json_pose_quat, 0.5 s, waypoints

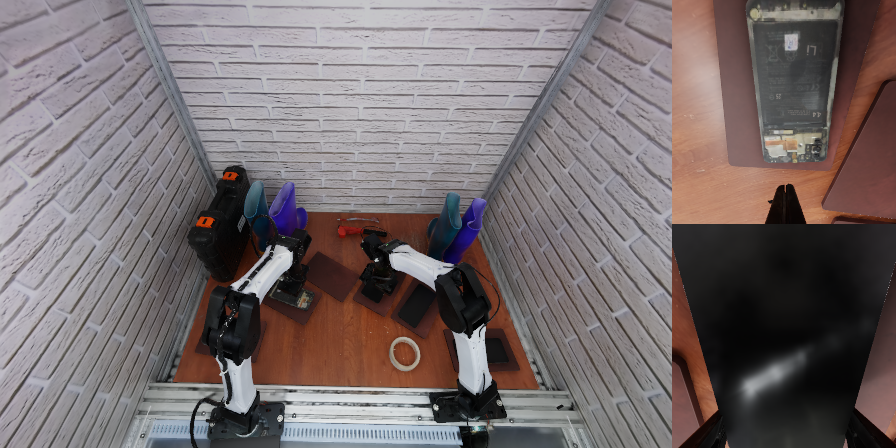R 370 -103 34, 5 5 -100, -57 -82 -7, 73. L 344 176 98, 0 0 -100, 91 -42 0, 0. Camera -78 74 936, 64 -4 -77, -6 -100 1
{"right": {"position": [0.370, -0.103, 0.034], "rotation": [0.033, -0.954, 0.297, -0.014], "gripper": 0.073}, "left": {"position": [0.344, 0.176, 0.098], "rotation": [0.001, -0.844, -0.537, 0.001], "gripper": 0.000}}

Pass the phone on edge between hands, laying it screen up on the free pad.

{"right": {"position": [0.361, -0.112, 0.035], "rotation": [0.001, -0.955, 0.297, 0.000], "gripper": 0.060}}
